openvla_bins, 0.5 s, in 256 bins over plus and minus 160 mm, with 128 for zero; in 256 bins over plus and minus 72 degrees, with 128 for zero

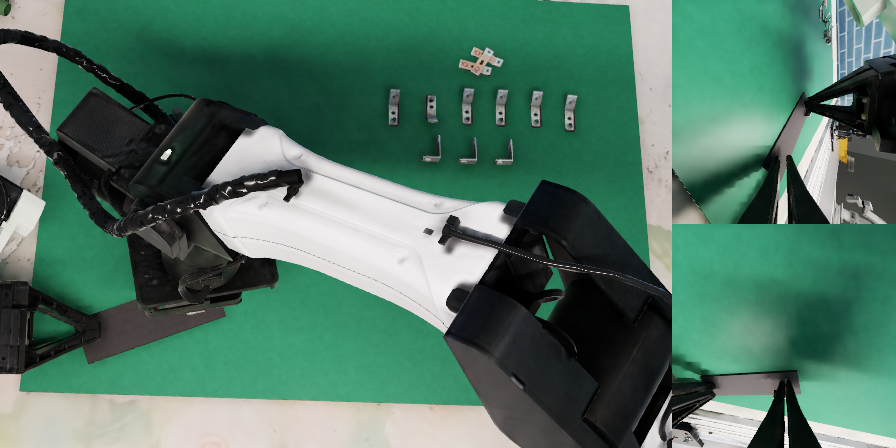R -109 53 854, -13 36 93, 97 -16 20, 1. L -202 84 841, 80 8 59, 59 -9 -80, 6. Camera 854, 7 -32 -94

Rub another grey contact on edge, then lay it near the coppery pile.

81 145 119 128 127 128 0 128 128 128 128 128 128 20
